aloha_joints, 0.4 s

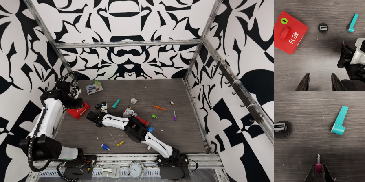R joints 66 148 127 -46 40 57, 332 176 39, 71 1 -71, 0 -100 -1, 10. L joints 6 82 84 -72 7 5, 304 313 218, 33 -10 -94, -1 -100 10, 36. Camera -133 -87 921, 62 1 -78, 0 -100 -2
[0.106, 1.431, 1.469, -1.257, 0.130, 0.094, 0.40, 1.155, 2.578, 2.218, -0.800, 0.705, 0.996, 0.11]

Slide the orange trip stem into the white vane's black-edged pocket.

[0.106, 1.431, 1.469, -1.257, 0.130, 0.094, 0.40, 1.153, 2.588, 2.219, -0.797, 0.710, 0.997, 0.00]
